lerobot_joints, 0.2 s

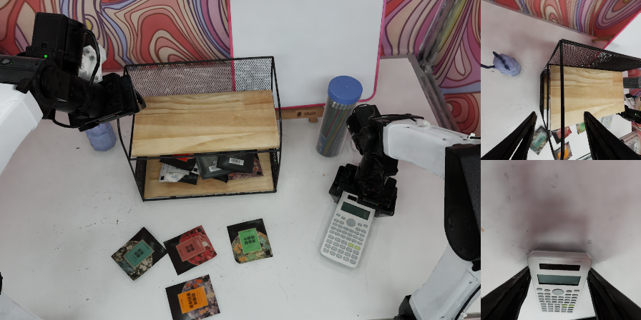R joints 6 99 58 -51 0 34, 280 -272 19, -1 0 -100, -46 -89 0, 78. L joints -13 91 90 -55 11 -21, 392 183 234, 49 -31 -81, 0 -93 36, 66. Camera -120 -1 790, 57 -3 -82, -6 -100 -1
{"right_j1.pos": 6.5, "right_j2.pos": 98.6, "right_j3.pos": 58.4, "right_j4.pos": -50.8, "right_j5.pos": -0.5, "right_j6.pos": 33.7, "right_grip.pos": 83, "left_j1.pos": -12.8, "left_j2.pos": 91.3, "left_j3.pos": 90.4, "left_j4.pos": -54.6, "left_j5.pos": 11.5, "left_j6.pos": -20.9, "left_grip.pos": 70}

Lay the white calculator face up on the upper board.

{"right_j1.pos": 6.9, "right_j2.pos": 96.7, "right_j3.pos": 60.6, "right_j4.pos": -56.4, "right_j5.pos": -0.2, "right_j6.pos": 35.5, "right_grip.pos": 40, "left_j1.pos": -12.1, "left_j2.pos": 89.5, "left_j3.pos": 91.1, "left_j4.pos": -58.0, "left_j5.pos": 12.7, "left_j6.pos": -18.8, "left_grip.pos": 71}
